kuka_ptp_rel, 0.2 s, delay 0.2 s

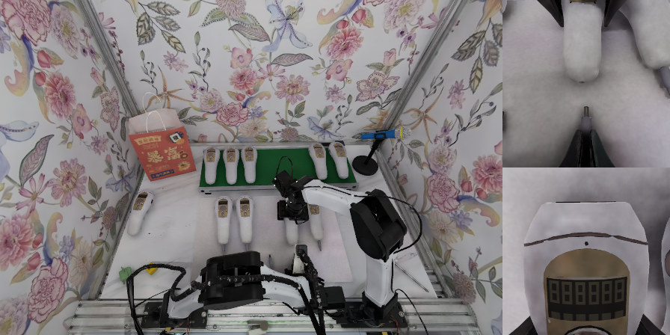R joints 36 113 80 -49 5 37, 323 -85 29, 14 0 -99, -3 -100 0, 66. L joints -88 125 78 -38 -54 -83, 153 -87 17, 81 -1 -59, -1 -100 -1, 9. Camera -136 62 875, 64 1 -76, 0 -100 -1

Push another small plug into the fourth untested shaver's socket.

R: GRIP(33.9)
L: PTP_REL {A1 0.24, A2 0.31, A3 -1.66, A4 3.64, A5 -2.54, A6 1.45}
L: GRIP(0.0)
